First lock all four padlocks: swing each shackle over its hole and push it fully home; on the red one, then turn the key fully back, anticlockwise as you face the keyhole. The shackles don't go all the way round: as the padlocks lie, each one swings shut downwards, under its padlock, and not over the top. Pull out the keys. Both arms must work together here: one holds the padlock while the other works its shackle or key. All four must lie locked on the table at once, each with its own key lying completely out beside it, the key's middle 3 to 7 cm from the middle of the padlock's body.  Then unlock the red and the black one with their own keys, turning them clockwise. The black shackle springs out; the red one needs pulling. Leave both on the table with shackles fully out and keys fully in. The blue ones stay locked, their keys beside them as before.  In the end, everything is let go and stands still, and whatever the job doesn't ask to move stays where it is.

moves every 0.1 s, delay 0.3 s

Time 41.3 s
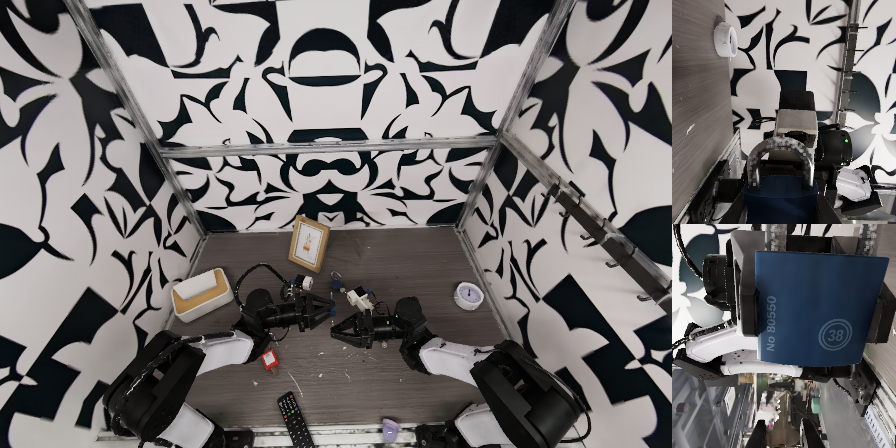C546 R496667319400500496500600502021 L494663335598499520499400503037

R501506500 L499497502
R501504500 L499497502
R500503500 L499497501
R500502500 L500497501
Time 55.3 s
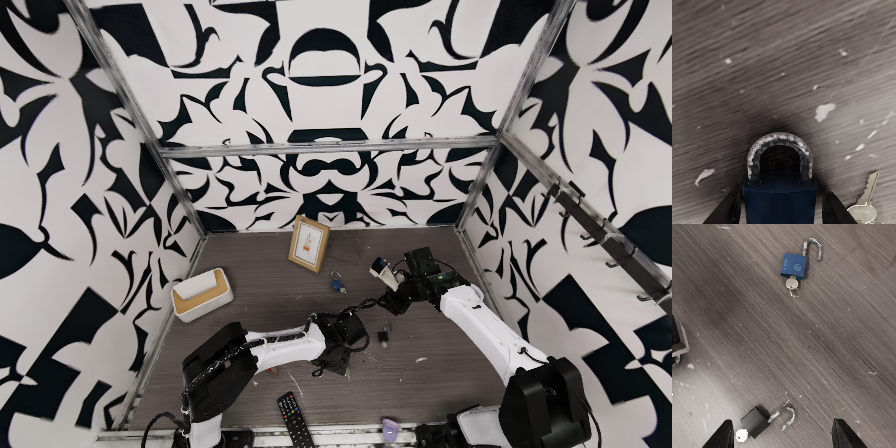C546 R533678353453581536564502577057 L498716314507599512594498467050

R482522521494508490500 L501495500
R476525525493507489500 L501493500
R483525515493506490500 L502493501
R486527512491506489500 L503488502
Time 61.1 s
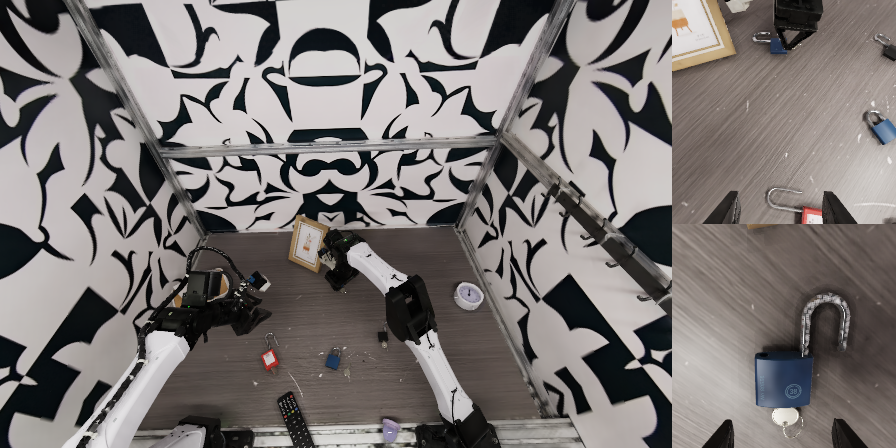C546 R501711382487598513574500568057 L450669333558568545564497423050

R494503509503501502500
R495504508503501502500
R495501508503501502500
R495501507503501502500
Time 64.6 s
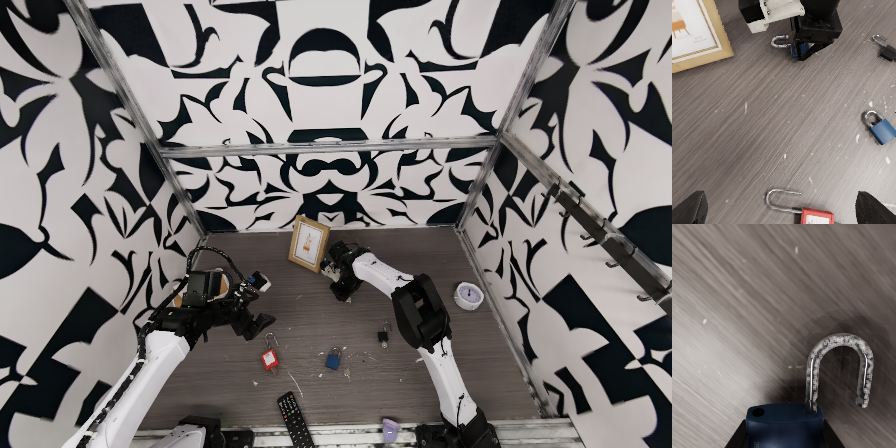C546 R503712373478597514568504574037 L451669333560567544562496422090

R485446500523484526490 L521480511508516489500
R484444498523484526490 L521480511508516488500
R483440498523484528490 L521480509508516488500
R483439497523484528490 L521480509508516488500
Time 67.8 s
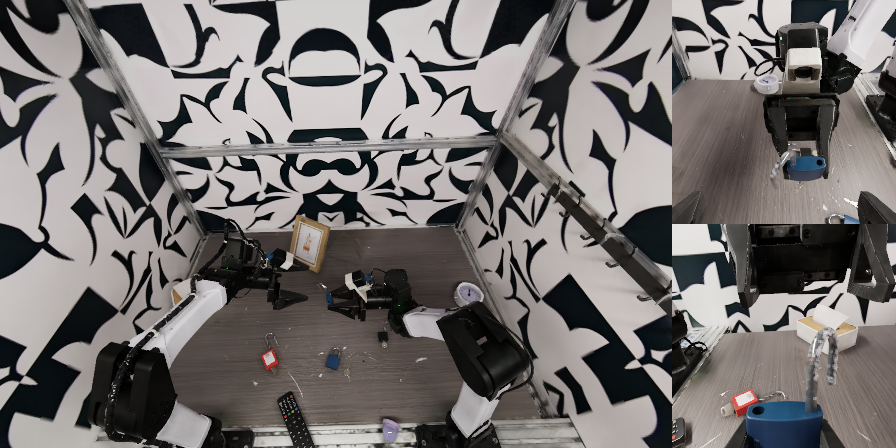C546 R493668344400500498498505600037 L477654343598520500500498400092

R501494502
R500496501
R500496501
R500496501
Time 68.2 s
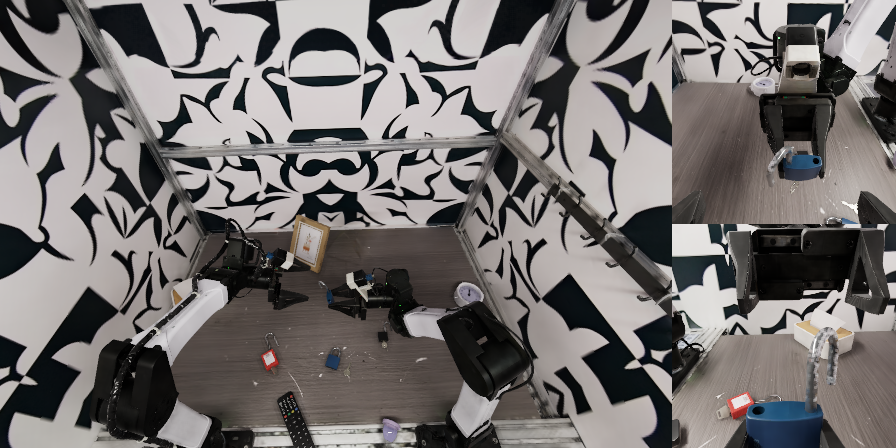C546 R494667344400498499499502600037 L478654343598518498499497400092

R500496501
R500496501
R500496501
R500496501
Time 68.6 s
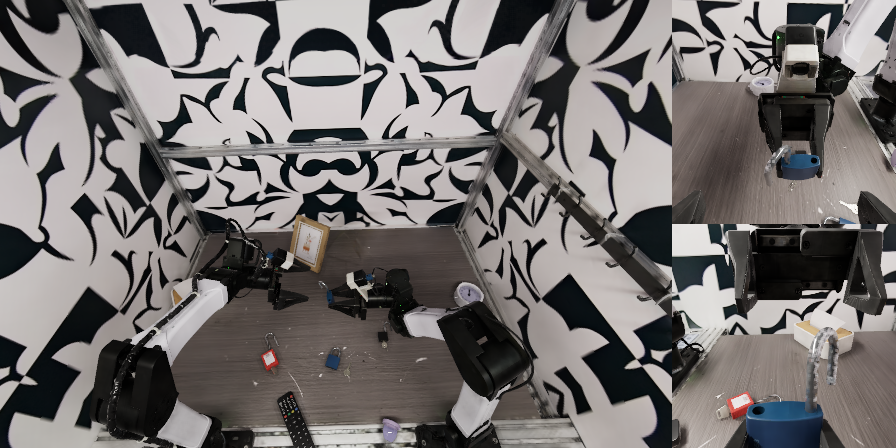C546 R494667344400498499499502600037 L478654342598518498499496400092

R500498501
hold
hold
hold
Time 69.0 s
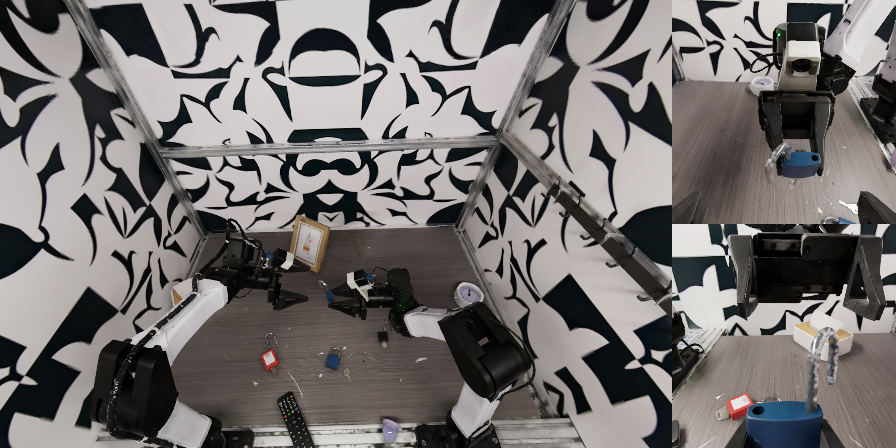C546 R494666344400498499499501600037 L478654342598518498499496400092

hold
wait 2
L504501499
L509503498
L514504497
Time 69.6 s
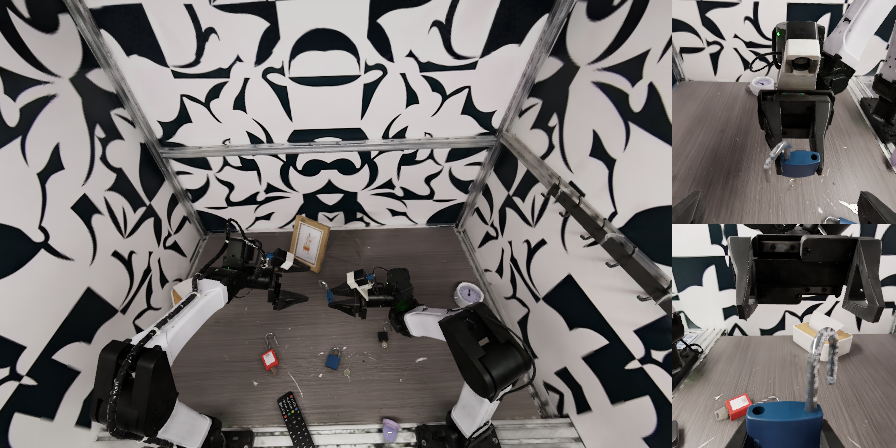C546 R494665344400498499499501600037 L478654342598518498499496400092

L516506498
L510507500498497500500
L509503502499496500500
L508501503499496500500
L509500502500497501500
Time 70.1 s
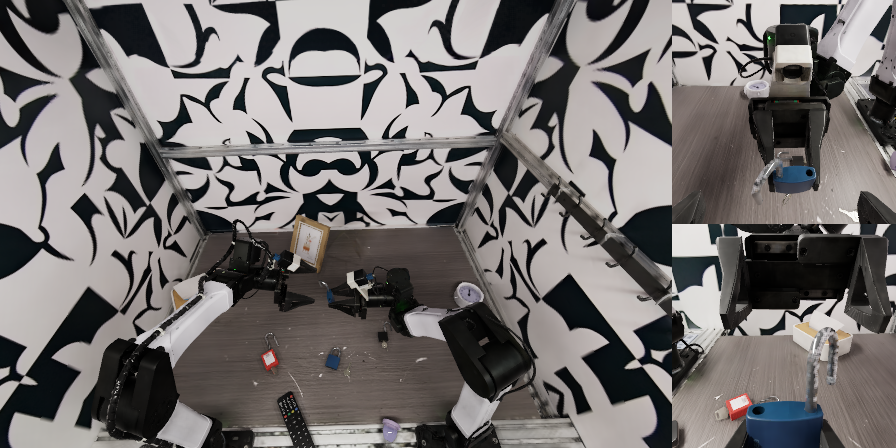C546 R494666344400498499499501600037 L482654341598518495496497400092

L507500501
L506501502500497501500
L506500503500497501500
L507500503500497501500
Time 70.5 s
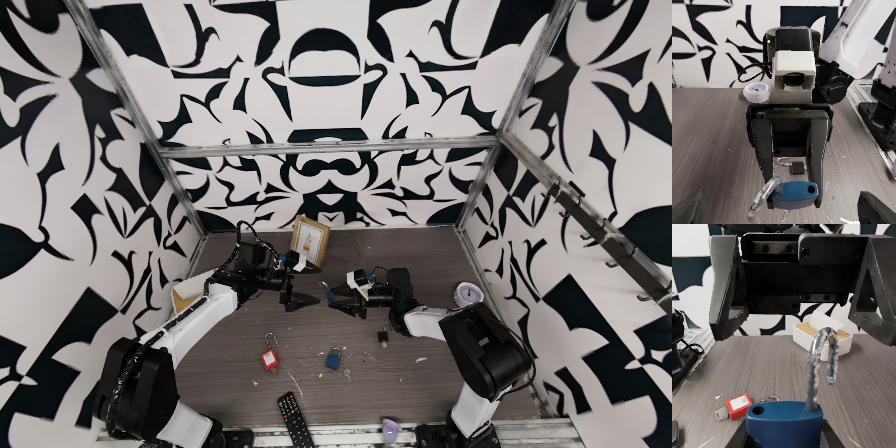C546 R494666344400498499499501600037 L486654341598517495496497400092

L505500503500497501500
L503501504500497501500
L500501505500496500500
L500501505500497500500
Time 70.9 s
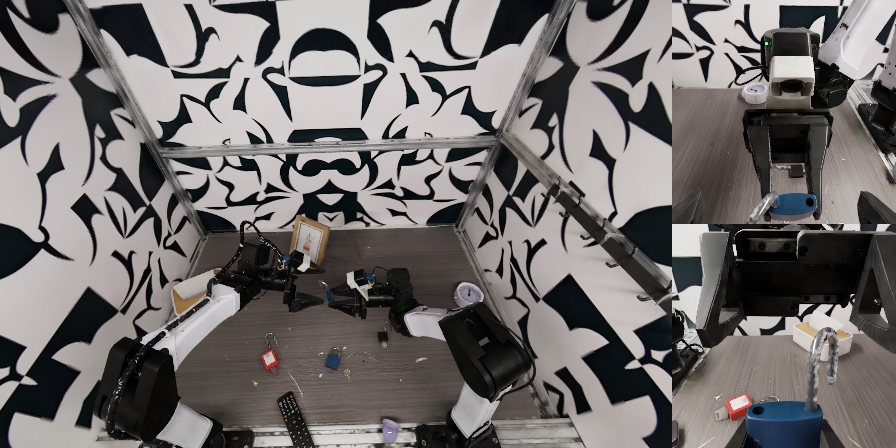C546 R494666344400498499499501600037 L488654340598518495496496400092

L500501504500497500500
L499503503
L499503502
L499503501
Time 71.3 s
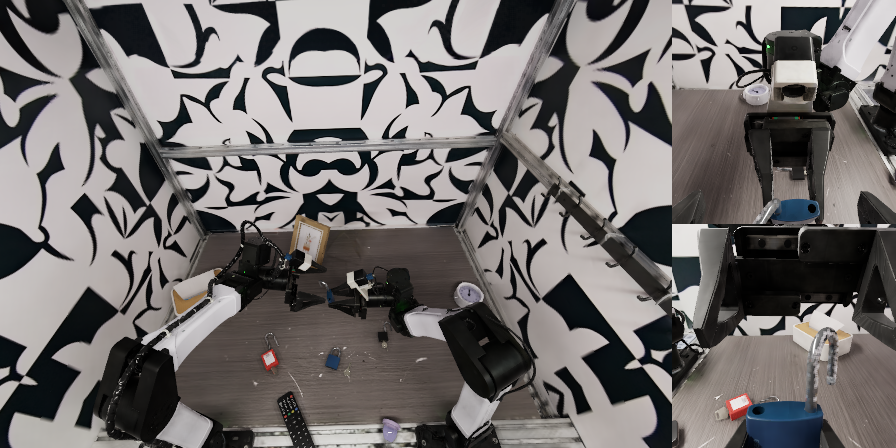C546 R494666344400498499499501600037 L489653341598517496497496400092

L499502500
hold
hold
hold
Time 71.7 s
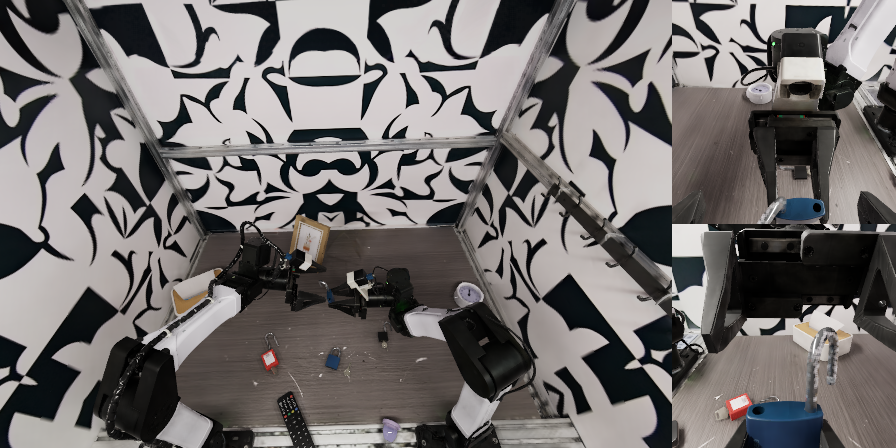C546 R494666344400498499499501600037 L489654341598518498499496400092

hold
hold
L500499499501500500473
L500499499501500500473
L499499499501500500460
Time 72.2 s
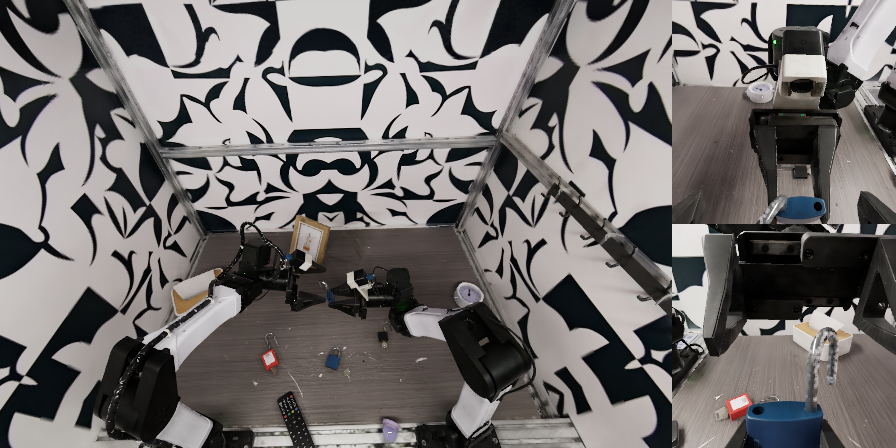C546 R494666344400498499499501600037 L489654342598518498499496400092

L499498499501500500472
L498498499501500500481
L497499499500500500495
L497500499500500500494
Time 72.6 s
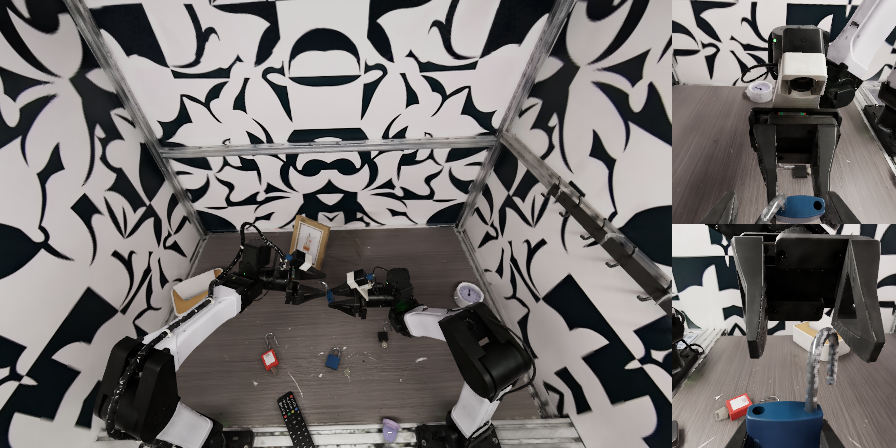C546 R494666344400498499499501600037 L489655341598518498499495400039

L497501499
L497502498500501500495
L496501498
L496502498500501500495
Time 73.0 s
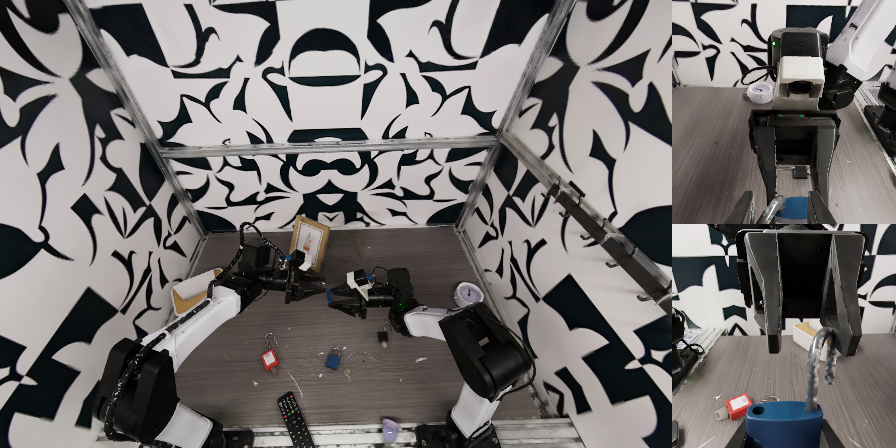C546 R494666344400498499499501600037 L489654341598518498499496400032

L495501498
L496501498499501500488
L497501498499501500490
L498500498499501500479
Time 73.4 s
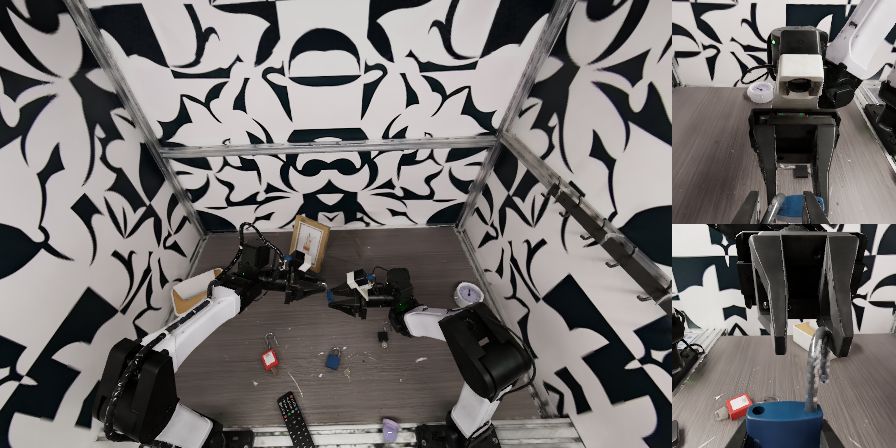C546 R494666344400498499499501600037 L488654341598518499499497400025

L498500498499501500484
L498500498499501500495
L499500499499501500495
L499500499499500500495
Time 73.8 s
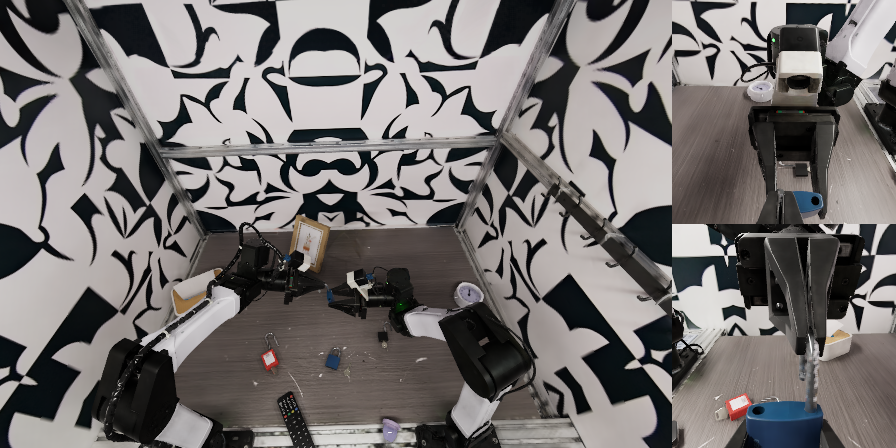C546 R494666344400498499499501600037 L488655341598518498499497400005

hold
hold
hold
hold
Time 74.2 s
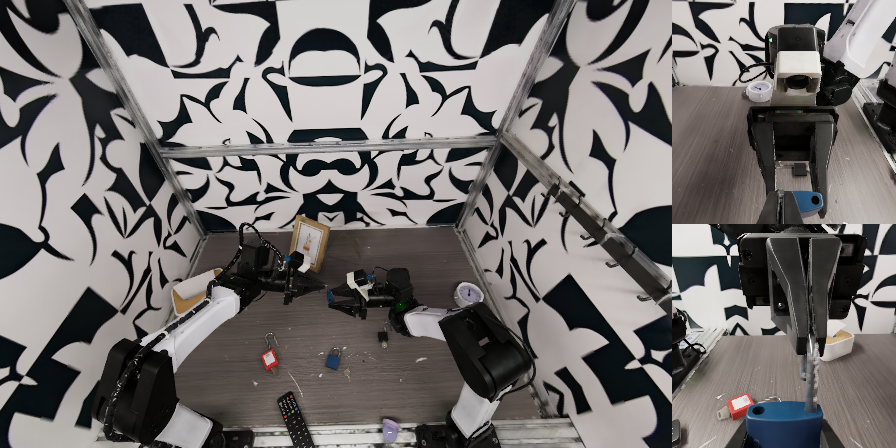C546 R494666344400498498498501600037 L488655341598518498498497400005

R500500499494504500490 L499500501492497500495
R499500498488507500490 L499502502485494501495
R499500497483510500490 L500503502479491502495
R501500495481512500490 L502504502475489502495
R501501495479513499490 L502505502474488503495
R502502496478513498490 L503507502473488504495
R502502497478513497490 L503507503473488505495
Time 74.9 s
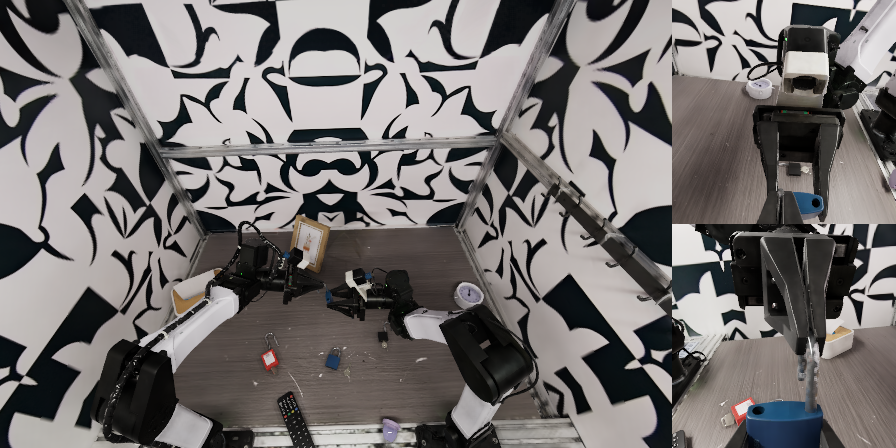C546 R493665344400498503503510599037 L487654341598519500503485401005

R502503497478513497490 L503509503473488506495
R503504497478514496490 L503510503473488507495
R503505498478514496490 L503510504473488508495
R504505498479514495490 L504511503473488509495
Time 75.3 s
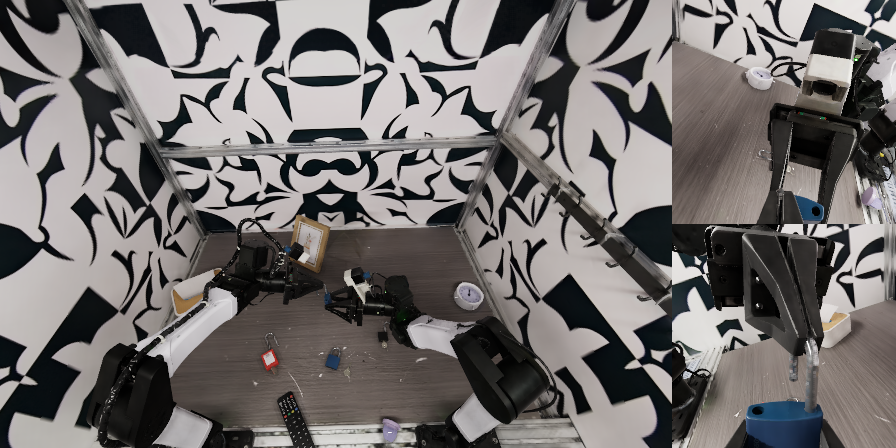C546 R492665342401502513513530595037 L487654342597522505513462408005

R504505498479514494490 L504512503473488510495
R504507498478513493490 L504514503473489510495
R504508499477513492490 L504515503472490510495
R504509500477513491490 L504517504472491511495
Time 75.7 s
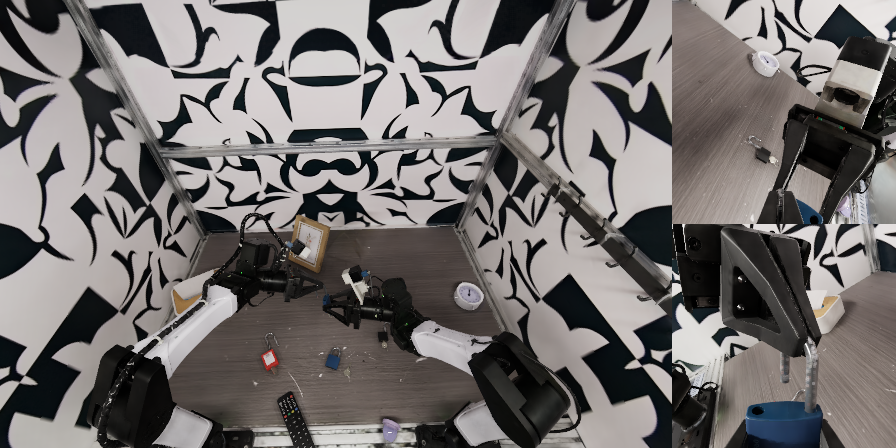C546 R492665340403510522524547585037 L488654343595529509525442422005

R503509500477512490490 L505517502472491511495
R504509499477512490490 L504517501472492512495
R504509497477511490490 L504517500473492512495
R505509497477511489490 L504517498473494512495
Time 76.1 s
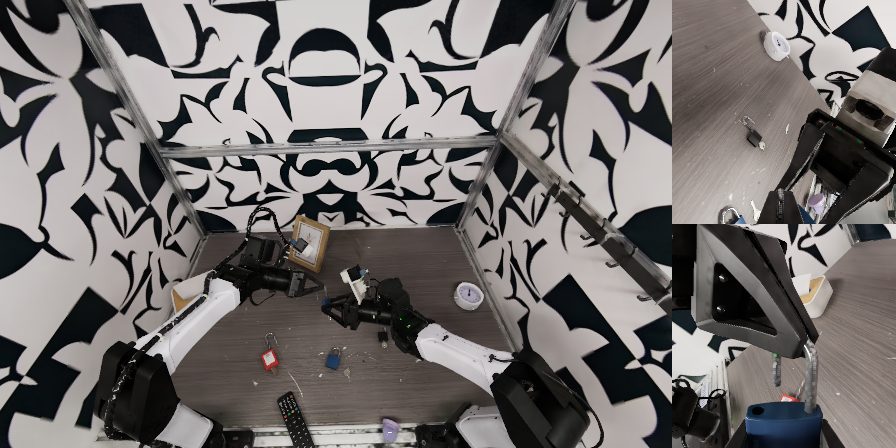C546 R492666339407521529536560571037 L489655344592539508536428441005

R505510495477510489490 L504518496472494512495
R505509495477509488490 L504517495473495513495
R505510494476509488490 L505517494473496513495
R505510493476508487490 L504518493472496514495
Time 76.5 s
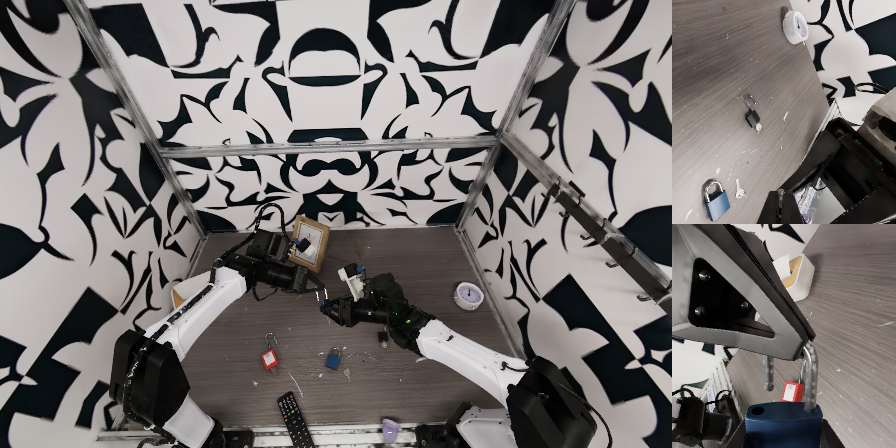C546 R492666338412537530548570553037 L489657345587550503548419465005

R504513493476507487490 L504520492472497514495
R504514494481506490490 L502519493478497512495
R504514495487504493490 L502517493485498509495
R504511496492503496490 L502513494491499507495
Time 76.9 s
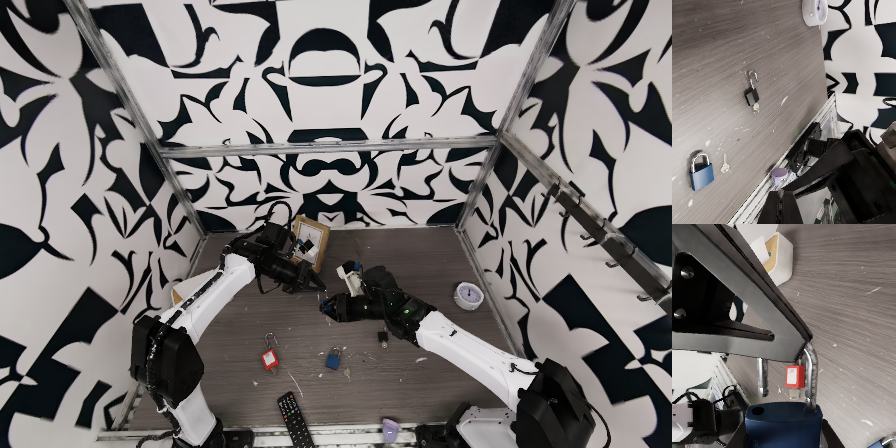C546 R492666336418550527557573538037 L490658346582556494555418483005

R503510499495503497490 L502511496494499505495
R503509500495503497490 L502510498495500504495
R504509500495503497490 L503510498496500504496
R504508501496503497490 L502509499497500503495
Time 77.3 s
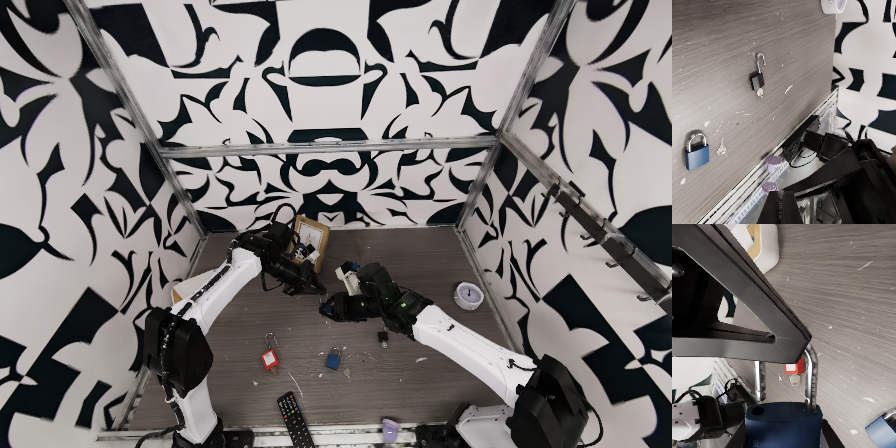C546 R492667335421556524561573530037 L491660345579560489559420493005

R503507502498502498490 L501506500498500503496
R502504503 L500503501
R502502503
R501501503
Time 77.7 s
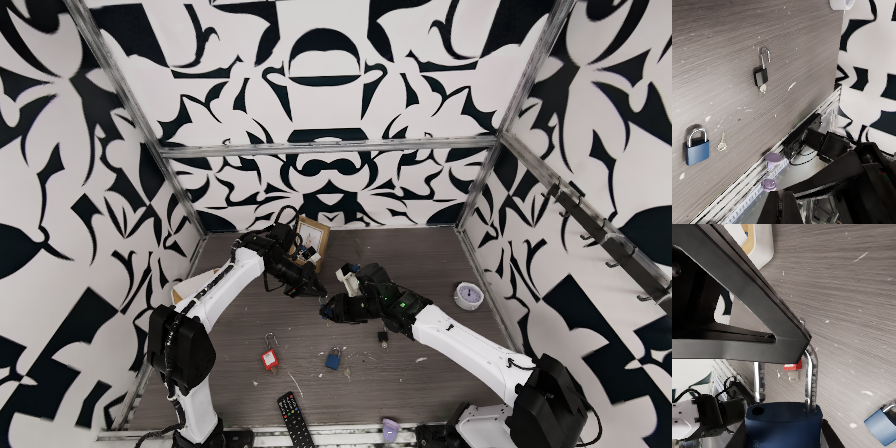C546 R493669334422559522563573527037 L492662345578561486561421497005

R501501502
R501501502
R501501502
R501501502
R501501502
R501501502
R501501502
R501501502
R501501502
R501501502
R501500504500501499490 L500500498
R500500505500502498490 L501501496500500501495
R500500507500502497490 L501501494500500502495
R500498509500502497490 L501501491500500502495
R501497509500502496490 L502500489499500502495
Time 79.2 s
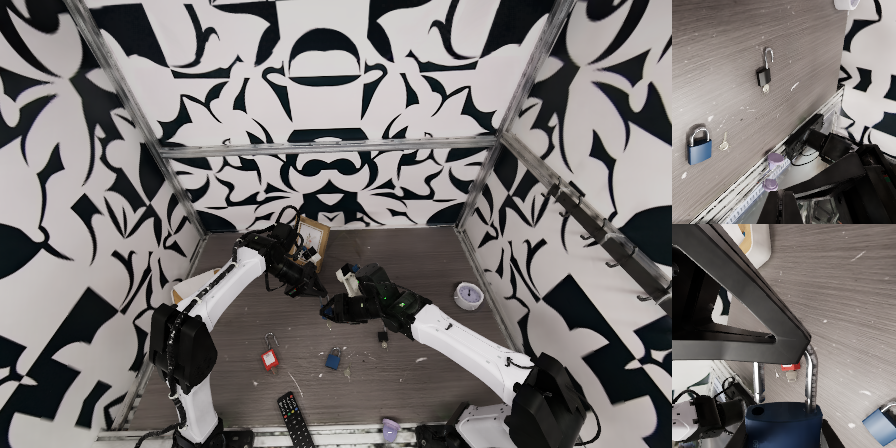C546 R493669334422559522563573526037 L492662345577563486563422497005

R501497508500503497490 L502500487499500502495
R501495508501503498490 L503498487
R500494507501503498490 L502497487500501502495
R500493507502503499490 L502495487
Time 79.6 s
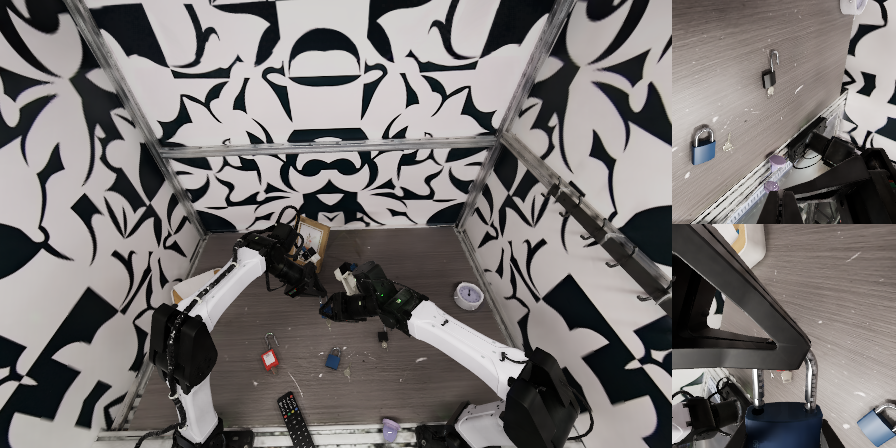C546 R492670336425562521566570527037 L492664346576564488565424499005

R499492507502503499490 L501495487500502502495
R499492507503503499490 L501494486
R499491507503503499490 L500493487499502502495
R498492508503503500490 L500494488
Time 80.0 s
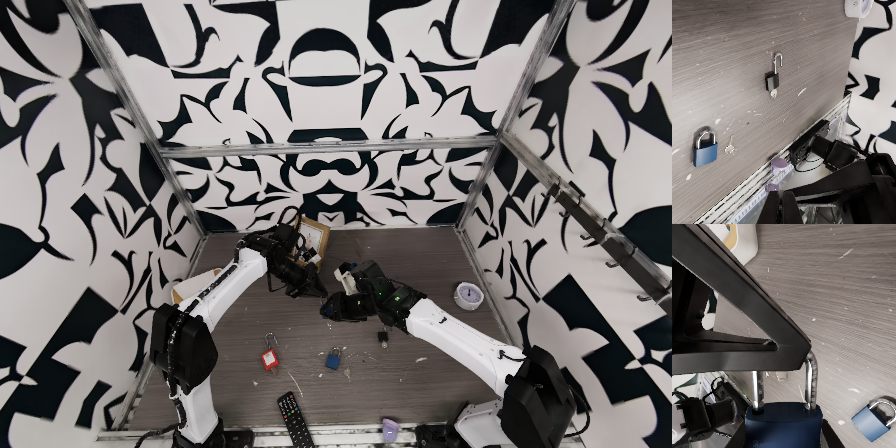C546 R493671336427565521568569525037 L492665346574566488566425499005

R499494509503503500490 L501496488498501502495
R500495509503503499490 L502498489497501502495
R500495509503503499490 L502497489497501502495
R500495510503503499490 L502497489497502502495
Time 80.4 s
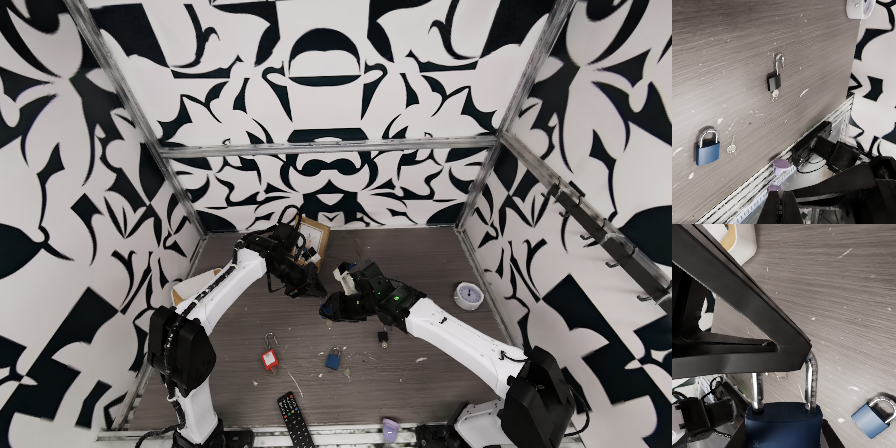C546 R493670335428566521569568526037 L492664345573567490567426498005

R499494510504503499490 L501496489497502502495
R499493511504503501490 L501496489497502500495
R499493512503503503490 L502496488498503498495
R499493512503502504490 L502496488498503497495
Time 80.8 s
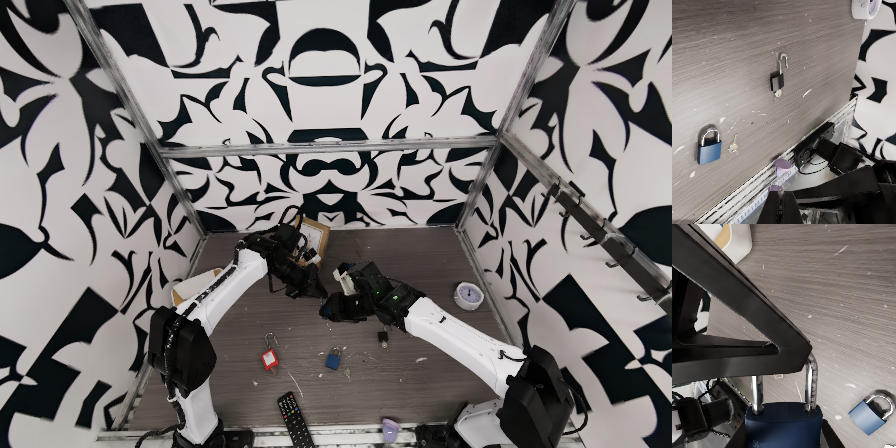C546 R493670335429567521571566525037 L492664345572569490569428499005

R499493513503502505490 L502496487498503496495
R499492513503502506490 L502496487497503496495
R499492513503502507490 L502496487497503495495
R499491514503502508490 L502496487497504495495
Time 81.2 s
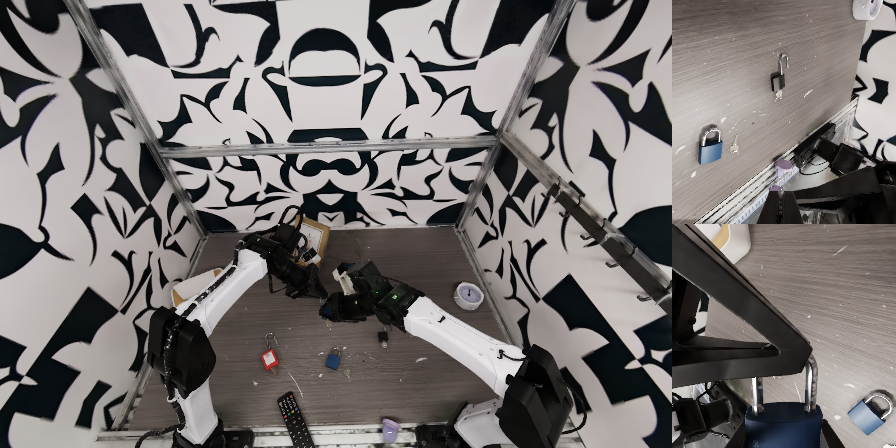C546 R493670335430568521571566525037 L492664345572569491569428498005

R499491514503502508490 L502497487496504494495
R500492511503503507490 L502496491496504495495
R500493508504503506490 L501495494496504496495
R500493509504503506490 L501495494496503497495
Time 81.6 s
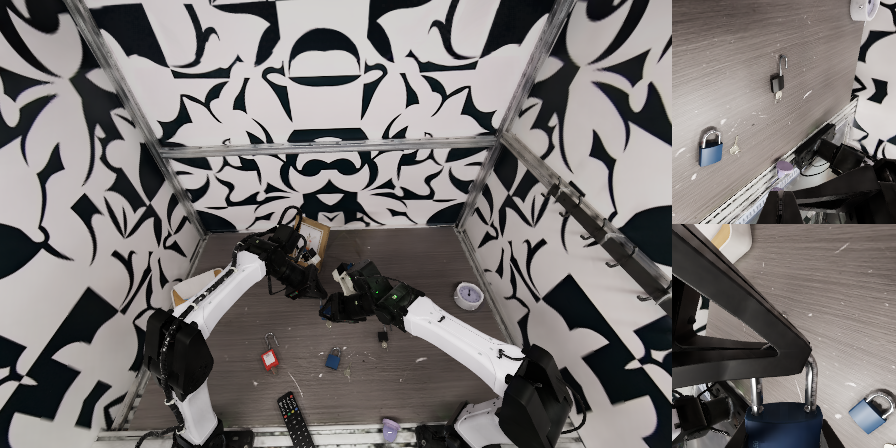C546 R492671335429568520570566525037 L492664345573568492568427497005

R501493505504504505490 L501494496495503497495
R502495501503504504490 L502495498494503498495
R503496499503504503490 L502495500494503498495
R504500497502503501490 L502498501493502498495
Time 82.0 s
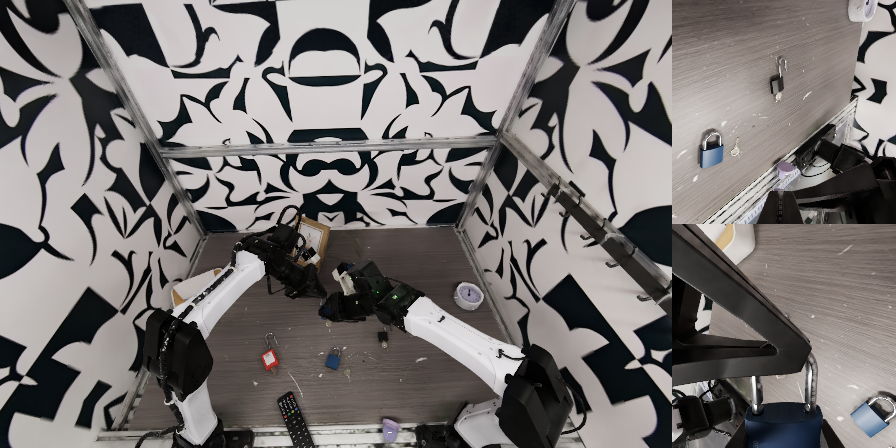C546 R492670335428566520569567526037 L492664345573568492568427496005

R504504494 L501501502492500498495
R504505494 L501503501492500498495
R504505495 L501502501492499498495
R504504496 L501502501492499497495
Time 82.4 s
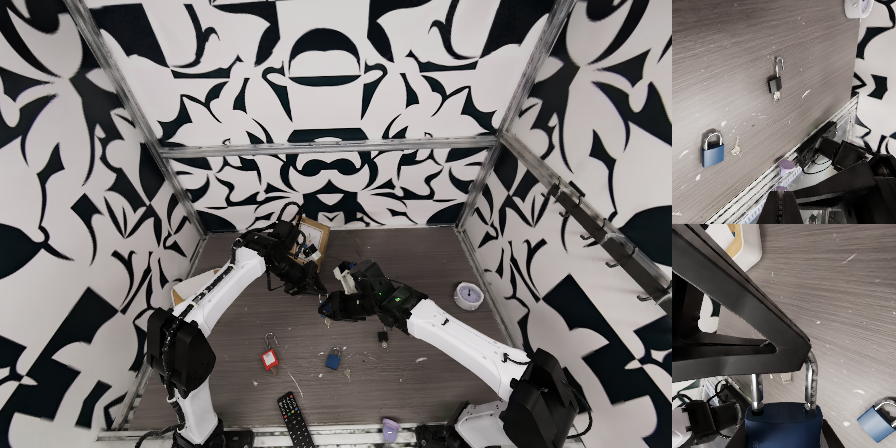C546 R492668335426564523568569525037 L492661346572569491568427492005

R504504496 L501502501492499497495
R504504496 L501502501492499497495
R504504496 L501502501492498497495
R504504496 L501502500492498498495
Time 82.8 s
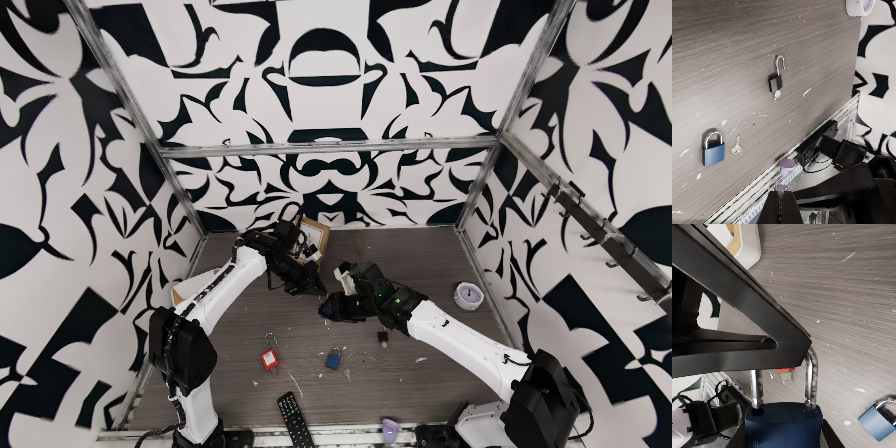C546 R492668335426564524568569524037 L492662346572569490568427492005

R502503496 L500501499494498498495
R501502496501497499490 L498500500495498499495
R500501496502497499490 L498499500496498499495
R500502497501497499490 L497499500496498500495
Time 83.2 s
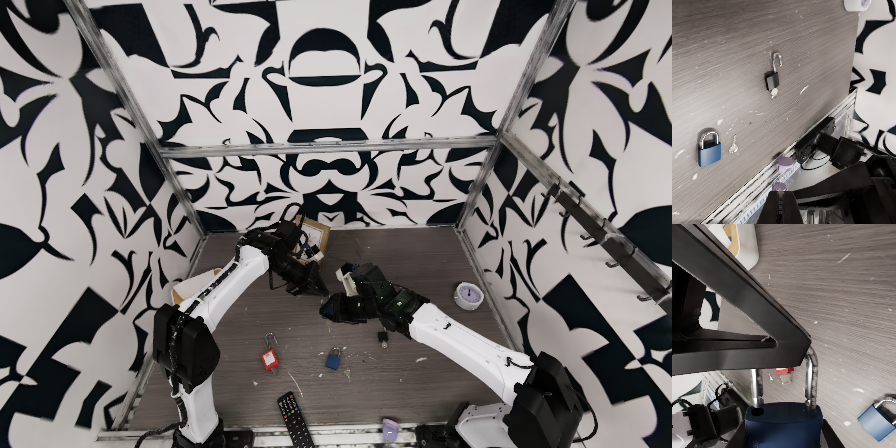C546 R493669335427563526568570522037 L493662346573567488567426493005

R500502497501497499490 L497500500497498500495
R500502497501497499490 L497500500
R500502497501497499490 L498500500
R500502497 L498501500
